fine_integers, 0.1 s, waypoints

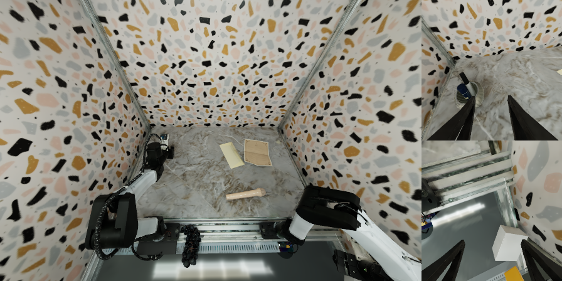R -116 -492 118, 11 -25 -96, -31 -93 21, 94. L 419 305 174, 91 -4 -40, -8 -99 -8, 54. Camera -53 60 794, 64 -2 -77, -1 -100 1
-11604,-49236,11799,28674,-4376,2149,9352,41948,30537,17372,-26061,1651,-17035,5384

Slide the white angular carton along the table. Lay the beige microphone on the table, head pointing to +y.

-16368,-49910,10956,28464,-5908,1134,9420,38635,26994,16254,-26727,3419,-16100,7044
